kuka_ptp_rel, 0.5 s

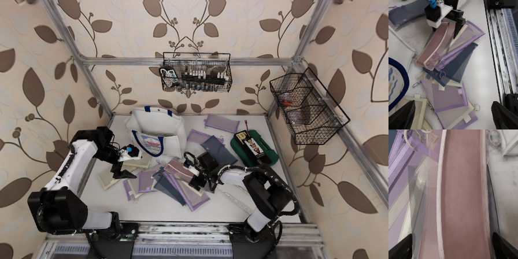R joints 39 94 41 -5 -14 -20, 254 -47 32, 24 51 -82, 89 -45 -2, 92. L joints 4 81 73 -88 42 97, 222 208 216, -2 -66 -75, -100 2 1, 93. Camera -122 -57 896, 63 1 -78, 1 -100 -1

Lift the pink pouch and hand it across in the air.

R: PTP_REL {A1 0.50, A2 0.57, A3 -0.37, A4 1.07, A5 0.81, A6 0.76}
R: GRIP(93.6)
L: GRIP(93.6)
